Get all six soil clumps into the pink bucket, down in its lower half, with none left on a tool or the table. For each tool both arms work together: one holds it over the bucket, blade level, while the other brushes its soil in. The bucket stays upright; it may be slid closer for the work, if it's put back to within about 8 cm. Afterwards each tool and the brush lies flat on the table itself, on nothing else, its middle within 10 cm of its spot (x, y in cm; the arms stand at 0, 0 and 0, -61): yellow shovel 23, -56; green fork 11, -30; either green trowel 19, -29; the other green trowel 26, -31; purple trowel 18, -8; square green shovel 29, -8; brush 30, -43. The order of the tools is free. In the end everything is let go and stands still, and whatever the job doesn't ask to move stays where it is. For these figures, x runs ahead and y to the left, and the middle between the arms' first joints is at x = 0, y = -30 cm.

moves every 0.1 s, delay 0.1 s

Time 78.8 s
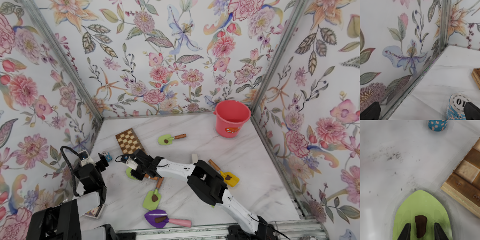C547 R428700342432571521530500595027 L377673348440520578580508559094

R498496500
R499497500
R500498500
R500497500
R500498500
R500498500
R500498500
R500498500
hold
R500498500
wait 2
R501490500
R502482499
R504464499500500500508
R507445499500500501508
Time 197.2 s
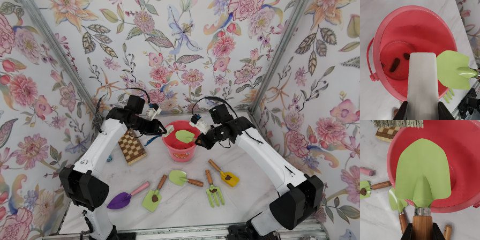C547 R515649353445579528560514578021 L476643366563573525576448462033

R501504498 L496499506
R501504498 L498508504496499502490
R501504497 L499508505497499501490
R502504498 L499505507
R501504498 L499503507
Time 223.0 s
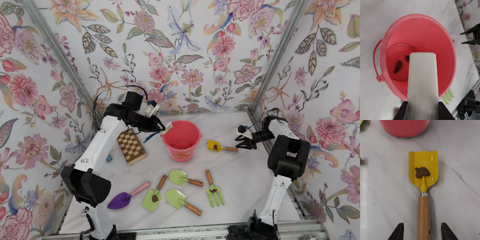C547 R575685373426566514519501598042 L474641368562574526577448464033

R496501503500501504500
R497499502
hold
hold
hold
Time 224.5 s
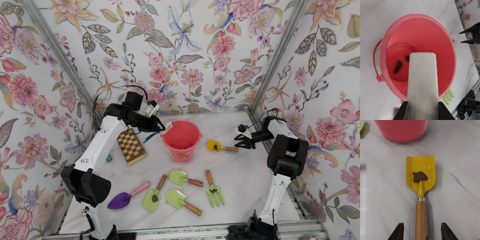C547 R574686375423562515520502598042 L474641368562574526577448464033

R491533503500500500494
R490529505
R490524507
R491519507503499499500
R492517506
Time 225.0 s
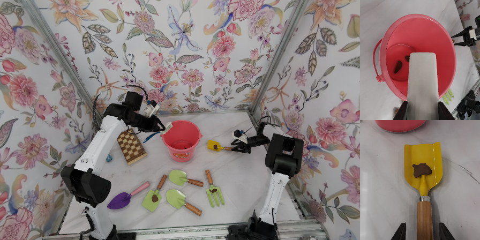C547 R571697374423563514520504598037 L474641368562574526577448464033

R493515505
R493513503
R494510502
R494509502
R494509502
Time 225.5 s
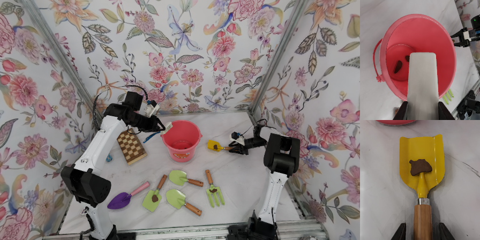C547 R569702375424563515520502598037 L474641368562574526577448464033

R494510502
R494509501
R495506501500500501490
R495503501500500501490
R496502501501500501494
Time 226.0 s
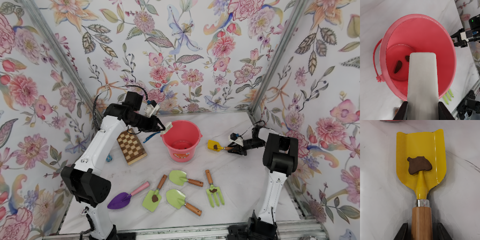C547 R568704376424563515521502598030 L474641368562574526577448464033

R496502500
R496502500
R497502499
R498502499500499499492
R498502499500499499492
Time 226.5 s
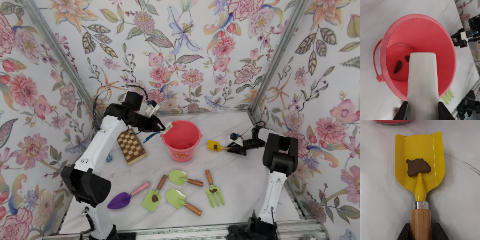C547 R568704376423561516521502598026 L474641368562574526577448464033

R499502500
R501502499
R501502499
R502502499
R502502499500499498480
R501502499500499498480
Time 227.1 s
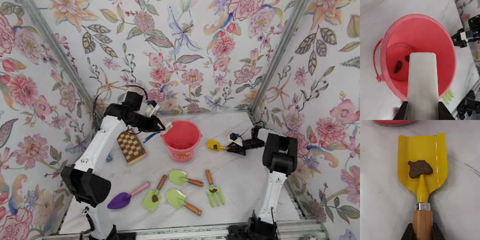C547 R567704376422561516521502598021 L474641368562574526577448464033

R501502499499499498481
R501502499
R501502499
hold
hold
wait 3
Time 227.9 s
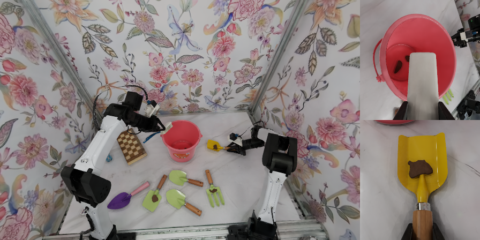C547 R567704376423562515520501598020 L474641368562574526577447464033

hold
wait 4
R501495500
R501490500
R502474499
R502459498500502501490
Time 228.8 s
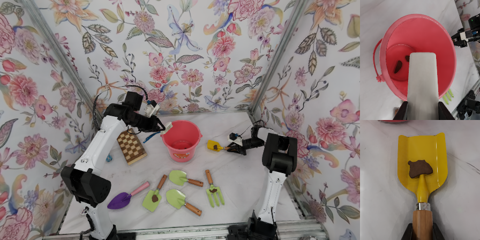C547 R568704376424564513519502598020 L474641368562574526577447464033

R505437495502504501490
R507415494504506502490
R505396493506508502490
R504389491507509502490
R494394485505511503490
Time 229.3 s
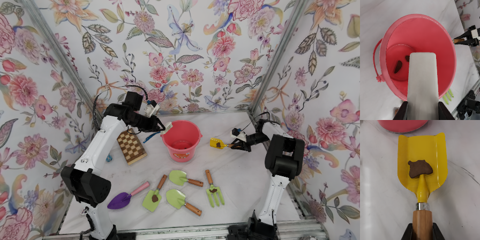C547 R570688373429569513522504598020 L474641368562574526577447464033

R485402480502511503490
R471410478500513503490
R462413479501514503490
R446422480501514502490
R437431480501515502490
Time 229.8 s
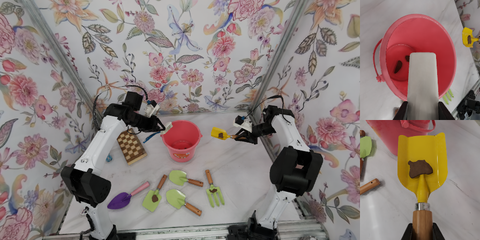C547 R565660366435573521534503594020 L474641368562574526577447464033

R432449482500517503490
R431463486500519503490
R432477492501521502490 L507497496
R433484497503522502490 L513494493500501501490
R441489502505521503490 L529488484501503502490
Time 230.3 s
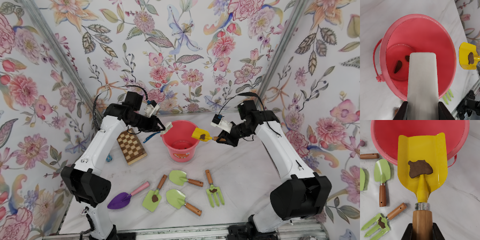C547 R537650355445581523546506588020 L475641368562574526577447464033

R449490506506520504490 L543483477501505503490
R465485511508517506490 L552485472501505503490
R475481512509514508490 L553492472499504504490
R485477512510510509490 L546504477498503506490
R490475510510506510490 L542508483498502506490
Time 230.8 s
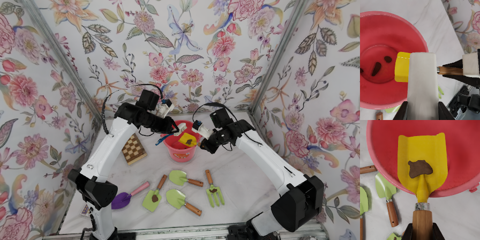C547 R522656352457585529561504579020 L494634359564574523574450455033

R491474508510503510490 L526515491498500506490
R490473505509500510490 L512518497498499504490
R490473504510499510490 L502514501499498503490
R489473503509498510490 L500509503
R489474503509498510490 L501498503
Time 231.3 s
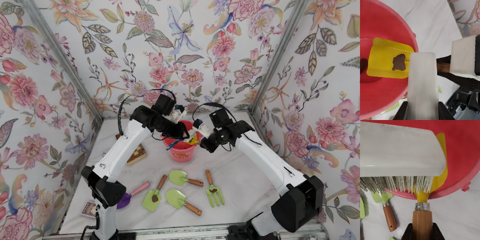C547 R522656354458585533565503576020 L503639355560578518576452455033

R490479503507498508490 L502495503503499499490
R492487503504498506490 L501495502
R495496502501499503490 L501496501
R497500501 L501496501
L501496500
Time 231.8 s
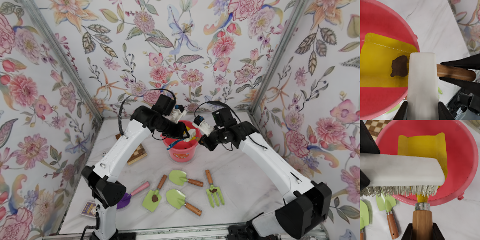C547 R520649354451578538564503577020 L503640356560578519576453455033

L500496498
R500502501 L500496498
R501502501 L500496498
R501502501 L500496498
R501502501 L500497499
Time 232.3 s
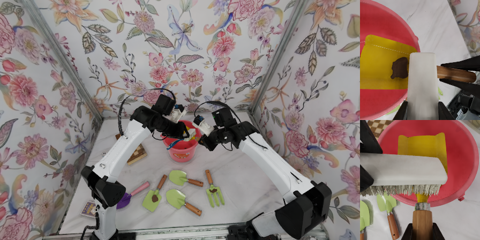C547 R519649354450578538564504577020 L503639356560578520576453455033

R501502501 L500498499
hold
hold
hold
hold
hold
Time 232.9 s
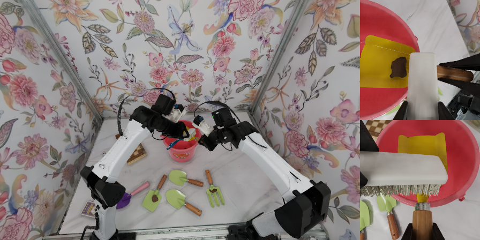C547 R519650354450578537564504577020 L503639356560577521576453455033

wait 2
L501504499
L501509498501500501490
L501512498
L502514500
L502512503
L502510504
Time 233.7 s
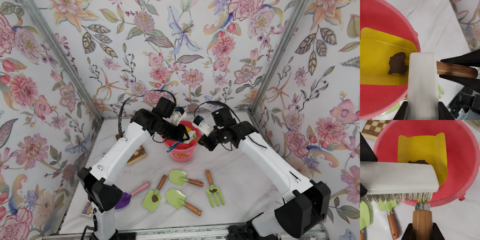C547 R519650354451579537564504577020 L503641354559578520576454455033

L501508504
L499507504
L497507505
R499498501 L494508506500498500490
L490508510500497500490
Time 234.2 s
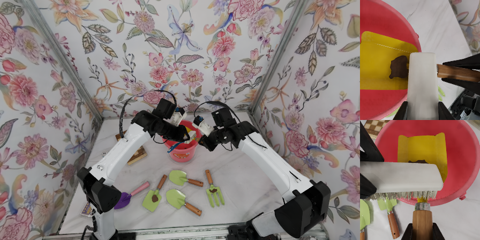C547 R520650354451579537564504577020 L503642355560577522576454454033

L486507513499496501490
L481505518499494501490
L479503521499493501490
L477502522499493501490
L476502522499493501490
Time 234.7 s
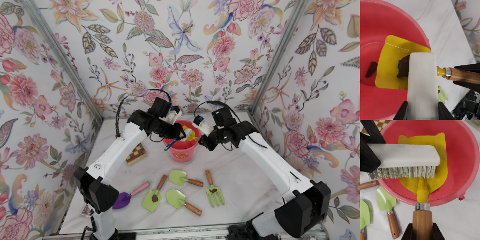C547 R520650354451579537564504577020 L498642359559577526578454458033

L476505521498493501490
L475509520498493502490
L475512519497493502490
L475515519497493502490
L477510517497493501490
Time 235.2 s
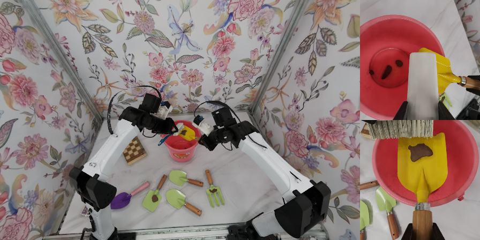C547 R519649354451579537564504577020 L489641366557576532582454465033

L478505516497494501490
L482495513498495501490
L484487512498496501490
L490496509497497502490
L494513506493498503490
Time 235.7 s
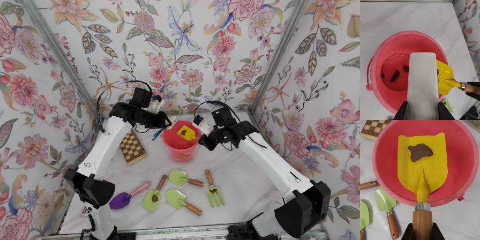C547 R519649354451579537564504577020 L482633370556573539583454468033

L495527503490499504490
L497528504491499504490
L497523506493499503490
L497519506495499503490
L498517506496499502490
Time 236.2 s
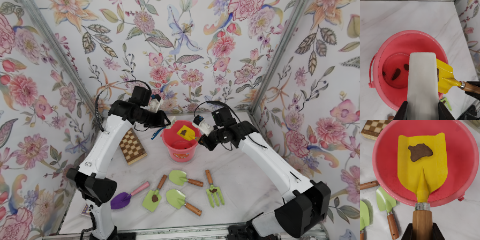C547 R519649354451579537564504577020 L481634370555575537584454471033

L498511504497500502490
L499504502
hold
hold
hold
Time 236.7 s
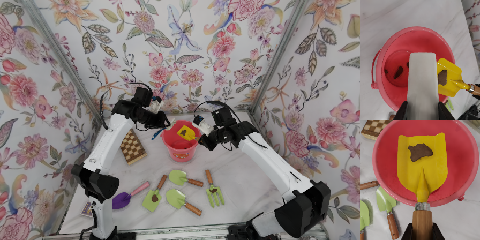C547 R519649354451579537564504577020 L480638372553578534585454473033

hold
hold
hold
hold
hold
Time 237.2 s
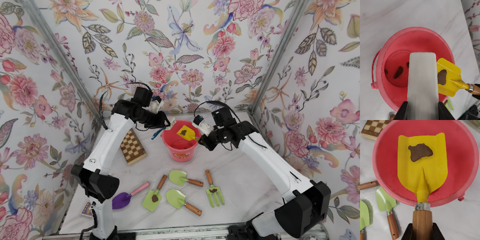C547 R519649354451579537564504577020 L480638372553578534585454473033

hold
L504499494500501500490
L507497488500502500490
L517493475500506500490
L526489461500509500490
L534488455500512499490
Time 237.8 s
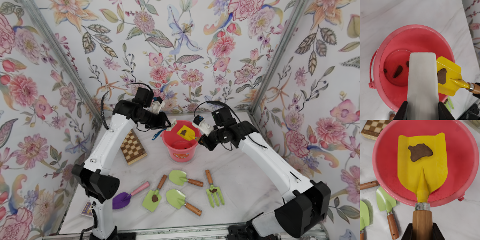C547 R519649354451579537564504577020 L483639370553578532584455471033

L535487454501514499490
L531490471501513498490
L529494486501513499490
L520499496500509498490
L514510498499507499490
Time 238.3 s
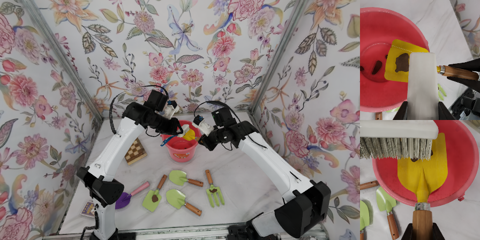C547 R519649354451579537564504577020 L497635360558577525578455457033

L506516493496504501490
L505509493497503500490
L506499495500503498490
L506498495500503498490
L506498495500502498490
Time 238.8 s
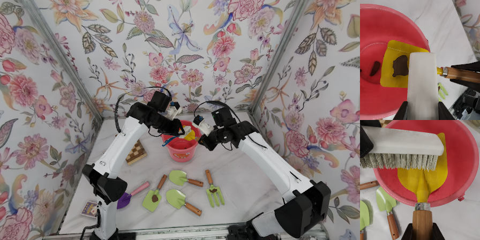C547 R519649354451579537564504577020 L497639360558579521578455455033

L506498495
L505498496
L503497497
L502496498
L500496499
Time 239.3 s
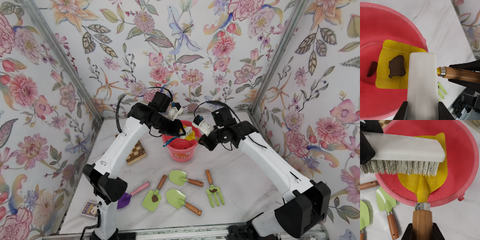C547 R519649354451579537564504577020 L499639359559578520576454455033

L499496499
L499496499
L499496499
L499496499
L499497499
L499497499
L499498499
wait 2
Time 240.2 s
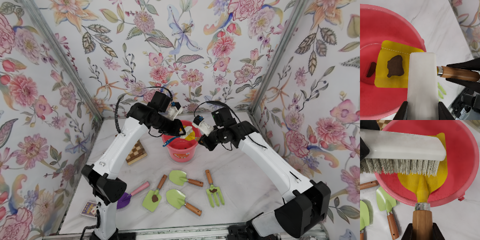C547 R519650354451579537564504577020 L499638359559578521576454454033

L500502501
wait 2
L501506501501500499490
L501512501502499497490
L501514501502499497490
L503508503504500497490
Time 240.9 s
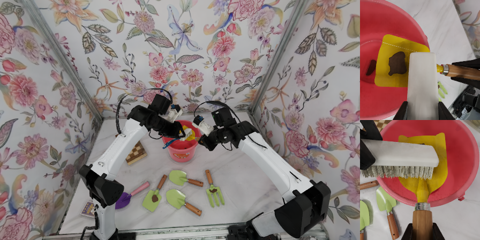C547 R519650354451579537564504577020 L498642358559578520576454455033

R500498501 L504502505504500497490
R500498501 L503503505503500498490
R500498501 L501503503
R499498501 L500502503
R499498501 L498502505
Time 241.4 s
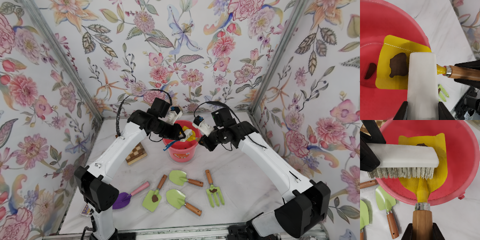C547 R520650354452579537565504576020 L499644359561576522575453454033

R499498501 L496501507500498500490
R499498500 L492501509500497500490
L487501513500496500490
L481499518500494500490
L477498521500493500490
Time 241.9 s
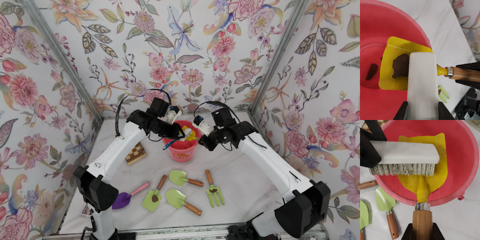C547 R520650355451579538565503576020 L498644360562575523575452455033

L472500524501491502490
L471501524501491502490
L473504522500492502490
L474507520500492502490
L475502519500492502490
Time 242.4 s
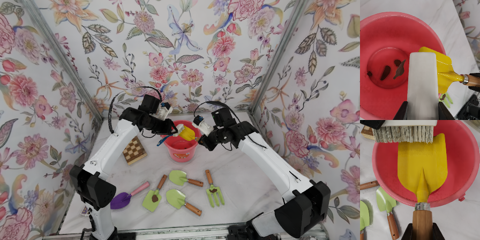C547 R519650354451579537564504577020 L488643367560575529579452462033

L476497517500493502490
L480487514500494501490
L483480512500495501490
L488490509498496502490
L492507506495498503490
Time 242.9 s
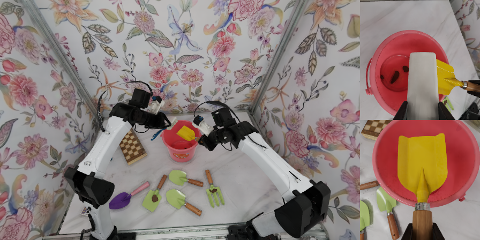C547 R519650354451579537564504577020 L481635371559572537580452464033

L494520503492498504490
L495522504493498504490
L495518505495498504490
L495514506496499503490
L496513506497499503490
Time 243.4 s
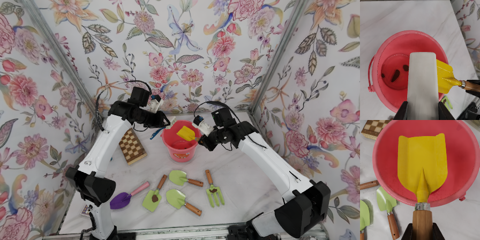C547 R519650354451579537564504577020 L481635371558574535581452467033

L497509504498499502490
L498503501
hold
L500498499
L500498499
L500498499
hold
L500498499
L500498499
hold
L500498499
hold
R508496496502499501490
R516492491504498502490
R533488478506496505490
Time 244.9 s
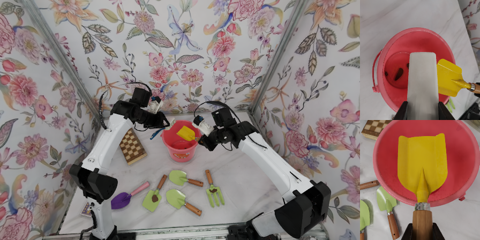C547 R520649354450578538564503577020 L479639372556576533583453469033

R548490468507495507490
R554501462506493508490
R551511460506490508490
R544528461504488508490
R540540463503487508490
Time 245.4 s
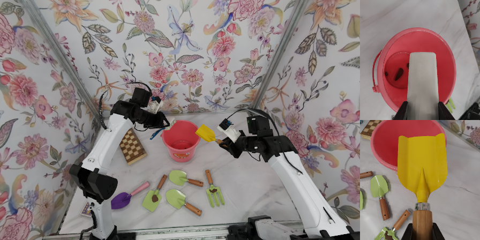C547 R544644345446569549566498575020 L479639372556576533583453469033

R533550467502487508490
R528554470502487507490
R521558474503487507490
R518560477503488506490
R515564481502489506490
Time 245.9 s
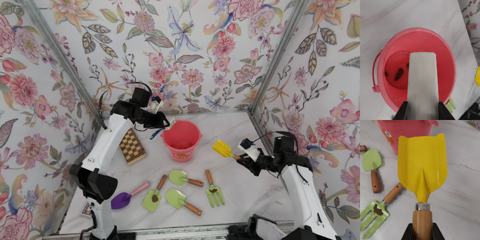C547 R563664335442566547563500577020 L479639372556576533583453469033

R514566485503491506490
R513566488504492505490
R511567489504494504490
R506563493505495504490
R501559495505496504490
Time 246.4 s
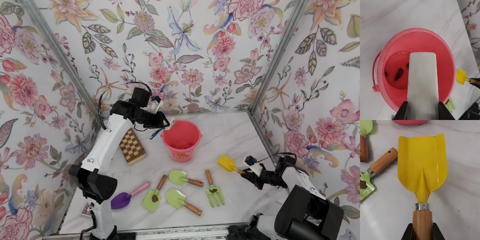C547 R573690330439566543559503581020 L479638372556576534583453469033

R497543498505496504490
R494529498505497504490
R493514498504499504490
R490507495502500506490
R488505492499500507531
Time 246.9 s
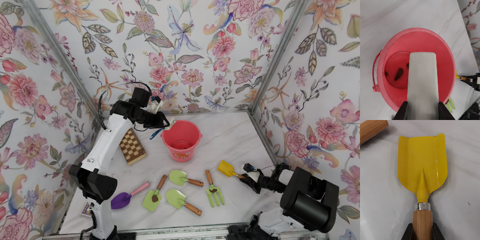C547 R576704331439565545556496583020 L479638372556576534583453469033

R487505490497500508531
R486506488497500509526
R485506487496500509500
R487506488496500508500
R491505491496499504500
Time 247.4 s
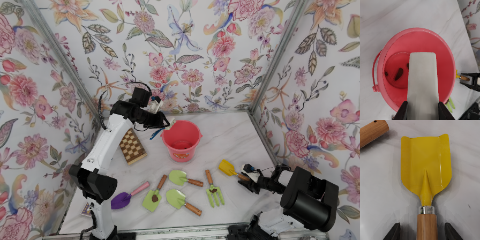C547 R574704331437562546557496582050 L479638372556576534583453469033

R495505493496499502500
R497505494496499500500
R498504494496500500500
R499504495497500499500
R500504495497500499500
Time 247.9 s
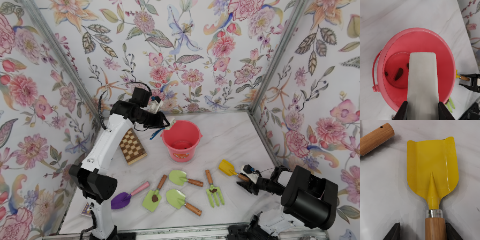C547 R573704330434560546557500582050 L479638372556576534583453469033

R501504497497500498500
R501504497497500498500
R501503498
R501503498
R502503498
R502503498
R502503498
R501503498
R501503498
R501502498
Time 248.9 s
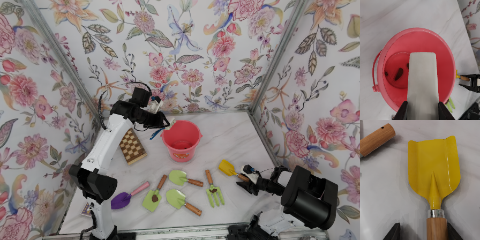C547 R572704330434560545557501582050 L479638372556576534583453469033

R501502498
R501502498
R502502498
R502502498
R502493498 L495499504500499500490
R503484497 L490498508500497500490
R503466496 L473496517500493500490
R503449499502499501500 L459493526500489500490
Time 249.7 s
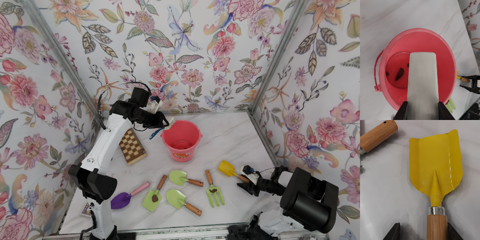C547 R573704327436565542556503583050 L478638373555576534583453470033

R486442501505491501500 L448498529500487500490
R466443501506484500500 L446508527498486500490
R442456496504476499500 L459518518496490501490
R430464494503472499500 L473516512497493501490
R429470496504472498500 L489506508500497500490
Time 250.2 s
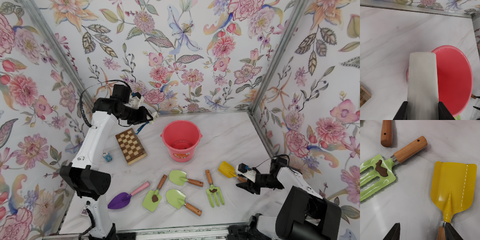C547 R563691322436572525537501593050 L457637381548576543587453486033

R430473500504474498500 L497500506
R430474504506475497494 L499497505
R428474507507476498494 L499498504
R426474511509476499494 L498498504
R423476513509475500500 L498498504
